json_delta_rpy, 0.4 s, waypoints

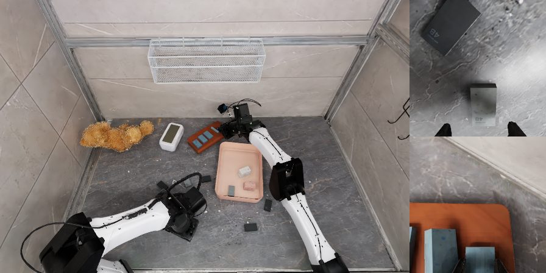R 646 -30 43, 58 47 -66, 62 -79 -1, 23. L 172 130 44, 13 -5 -99, -41 -91 -1, 45. Camera -122 55 885, 65 0 -76, -1 -100 -1

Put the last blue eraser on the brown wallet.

{"right": {"position": {"x": -0.2, "y": 0.3, "z": 6.0}, "rotation": {"roll": 0.3, "pitch": -0.4, "yaw": 0.0}, "grip": 0.11}, "left": {"position": {"x": -0.2, "y": -0.1, "z": 0.0}, "rotation": {"roll": 0.0, "pitch": 0.1, "yaw": 0.0}, "grip": 0.48}}
